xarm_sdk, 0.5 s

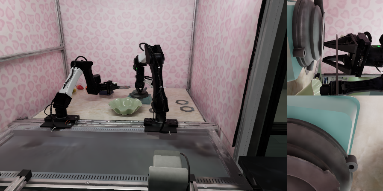R 343 -145 95, 9 3 -100, -100 -1 -9, 41. L 390 29 111, -6 -100 2, 2 2 100, 2. Camera -998 -292 536, 94 8 -33, 9 -100 0
right.set_servo_cartesian([342.6, -145.1, 94.6, -174.9, 1.5, -89.5])
right.set_gripper_position(373)
left.set_servo_cartesian([389.8, 28.6, 111.2, 88.8, 1.2, -3.3])
left.set_gripper_position(17)

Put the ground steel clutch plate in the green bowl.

right.set_servo_cartesian([343.5, -144.5, 87.6, -174.9, 1.6, -89.5])
right.set_gripper_position(291)
left.set_servo_cartesian([389.9, 28.5, 111.3, 88.8, 1.2, -3.3])
left.set_gripper_position(0)
